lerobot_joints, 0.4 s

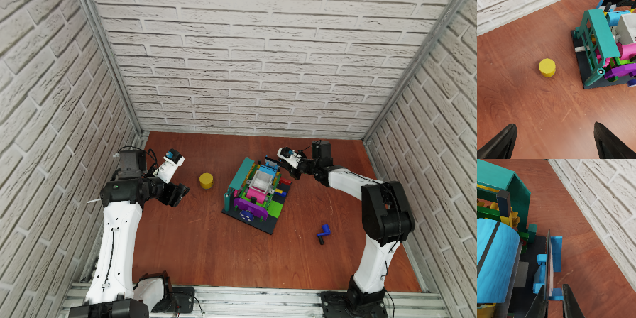R joints 12 113 72 5 -36 -47, 484 -97 126, 50 72 -49, 86 -38 33, 17. L joints 10 64 66 -57 27 33, 286 275 251, 57 -36 -74, -53 -85 0, 78. Camera -111 93 905, 61 -2 -79, 2 -100 4
{"right_j1.pos": 12.5, "right_j2.pos": 113.2, "right_j3.pos": 72.1, "right_j4.pos": 4.8, "right_j5.pos": -36.4, "right_j6.pos": -46.8, "right_grip.pos": 18, "left_j1.pos": 9.7, "left_j2.pos": 64.2, "left_j3.pos": 65.6, "left_j4.pos": -56.6, "left_j5.pos": 26.9, "left_j6.pos": 33.0, "left_grip.pos": 84}

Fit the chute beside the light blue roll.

{"right_j1.pos": 12.6, "right_j2.pos": 114.1, "right_j3.pos": 70.3, "right_j4.pos": 6.8, "right_j5.pos": -35.8, "right_j6.pos": -46.6, "right_grip.pos": 1, "left_j1.pos": 9.7, "left_j2.pos": 64.2, "left_j3.pos": 65.6, "left_j4.pos": -56.6, "left_j5.pos": 26.9, "left_j6.pos": 33.0, "left_grip.pos": 85}
